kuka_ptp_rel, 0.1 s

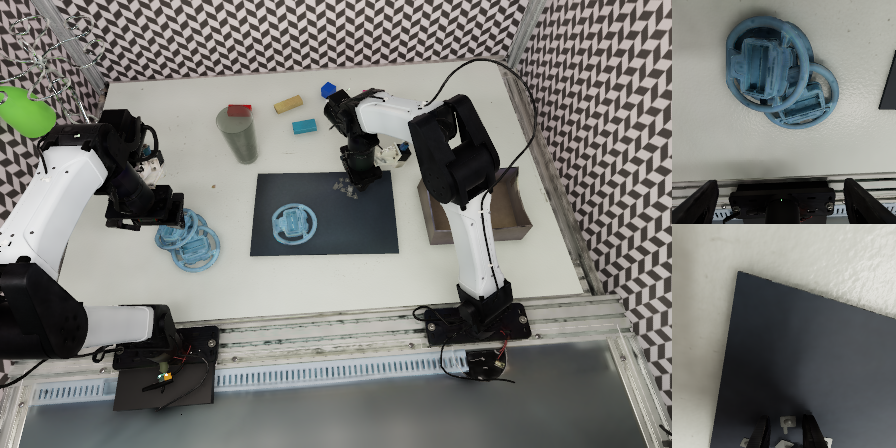R joints 30 122 90 -56 0 105, 348 -108 17, -1 -1 -100, -97 -25 1, 19. L joints -4 73 63 -78 -1 0, 202 293 148, 1 -1 -100, -6 -100 1, 83. Camera -182 -31 836, 46 -1 -89, -7 -100 -2

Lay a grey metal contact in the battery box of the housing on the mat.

R: PTP_REL {A1 -0.11, A2 -0.02, A3 0.17, A4 -0.12, A5 -0.16, A6 -0.09}
R: GRIP(5.8)
L: PTP_REL {A1 1.62, A2 0.82, A3 -0.42, A4 1.32, A5 1.00, A6 8.14}
L: GRIP(83.2)
